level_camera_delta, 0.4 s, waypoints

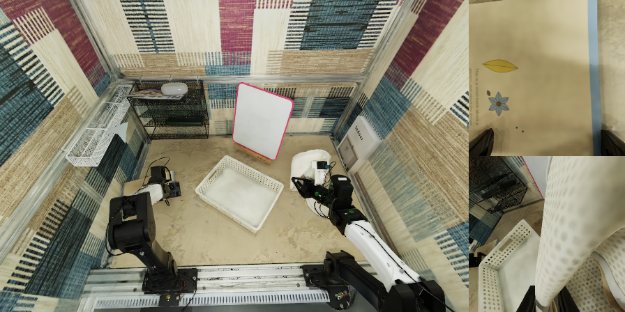R 247 687 429, -55 34 76, 78 54 32, 21. L -339 862 470, -19 88 44, 96 8 26, 92. Camera 880, -1 78 63, 100 1 0

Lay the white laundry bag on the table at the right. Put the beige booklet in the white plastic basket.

R560541494495508499479 L483502459492518504500
